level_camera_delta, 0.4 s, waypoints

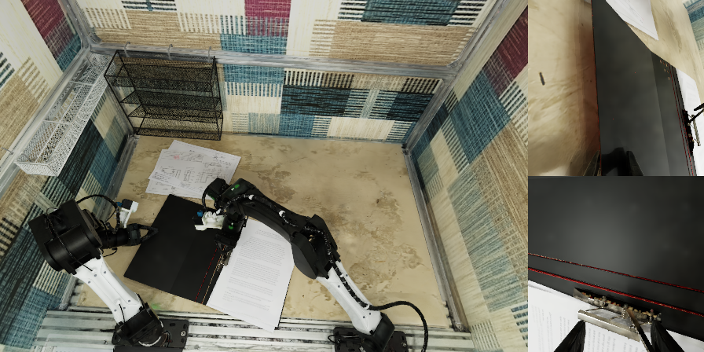R -101 916 367, -28 91 -29, 18 35 92, 50. L -346 943 422, 77 49 42, 62 -73 -28, 18. Camera 967, 2 82 57, 100 -3 0

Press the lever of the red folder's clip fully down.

R501484502502502502501 L500500500500500500496
